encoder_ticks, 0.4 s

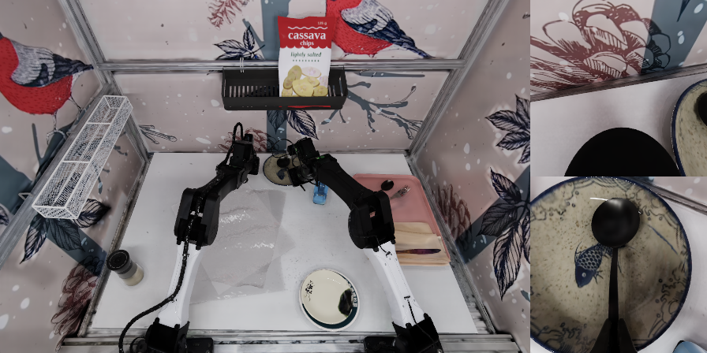R joints 24 151 136 -43 1 -1, 579 -60 41, 49 20 -85, 40 -92 1, 9. L joints -17 149 120 -7 -4 -2, 657 120 56, 79 -17 -59, -21 -98 0, 41. Camera -120 63 887, 64 0 -77, -1 -100 0
2315,3768,3597,1560,2058,2035,9,1860,3745,3417,1969,2008,2024,41

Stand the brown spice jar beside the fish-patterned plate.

2317,3759,3576,1595,2046,2032,0,1860,3745,3417,1969,2008,2024,0
